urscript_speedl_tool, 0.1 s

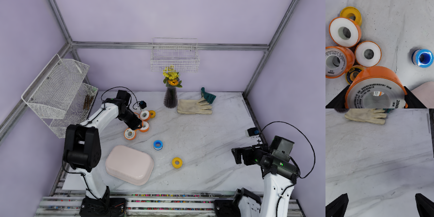R 373 689 342, -11 71 69, 99 0 16, 95. L -144 757 535, 35 91 24, 65 -5 -76, 67. Camera 880, 0 76 65, 100 0 0

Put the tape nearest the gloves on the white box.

speedl(in_tool([0.000, 0.000, 0.000, 0.00, 0.00, 0.00]), a=5) # right
rq_move(0) # right
speedl(in_tool([-0.247, 0.114, -0.095, 0.13, -0.35, -0.17]), a=5) # left
rq_move(106) # left
